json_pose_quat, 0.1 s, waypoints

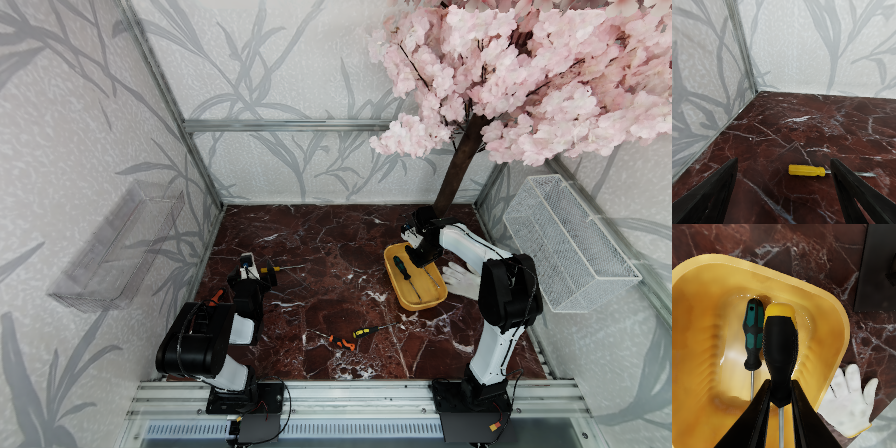R 394 -228 83, 19 -2 -98, 46 -88 10, 20. L 358 332 115, 95 22 -21, 22 -98 -4, 95. Camera -115 59 900, 64 0 -77, 0 -100 0
{"right": {"position": [0.394, -0.228, 0.083], "rotation": [0.031, 0.965, 0.242, 0.091], "gripper": 0.020}, "left": {"position": [0.358, 0.332, 0.115], "rotation": [0.084, -0.776, -0.073, -0.621], "gripper": 0.095}}

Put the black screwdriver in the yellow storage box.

{"right": {"position": [0.391, -0.230, 0.048], "rotation": [0.031, 0.965, 0.246, 0.079], "gripper": 0.000}}
